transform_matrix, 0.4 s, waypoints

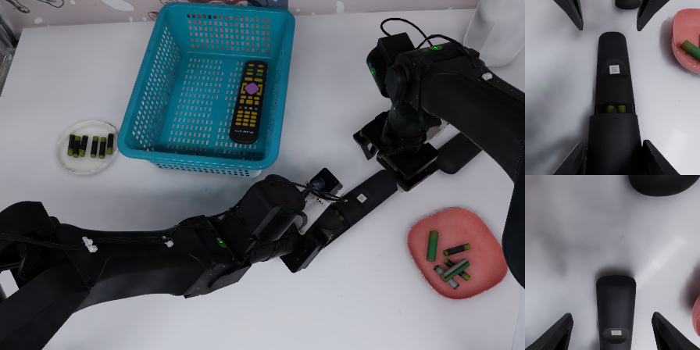R 382 -188 53, 0 0 -100, -79 -62 0, 71. L 288 -70 42, 44 -61 -66, -79 -61 3, 48. Camera 10 -15 724, 47 4 -88, 3 -100 -3
right matrix: 0.616 -0.788 0.002 0.382 -0.788 -0.616 0.003 -0.188 -0.001 -0.003 -1.000 0.053; gripper: 0.071
left matrix: 0.426 -0.790 0.442 0.288 -0.507 -0.613 -0.606 -0.070 0.749 0.034 -0.661 0.042; gripper: 0.048

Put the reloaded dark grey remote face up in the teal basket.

right matrix: 0.615 -0.789 -0.012 0.379 -0.789 -0.615 0.000 -0.188 -0.008 0.009 -1.000 0.026; gripper: 0.072
left matrix: 0.426 -0.789 0.442 0.288 -0.507 -0.613 -0.606 -0.070 0.750 0.034 -0.661 0.042; gripper: 0.037
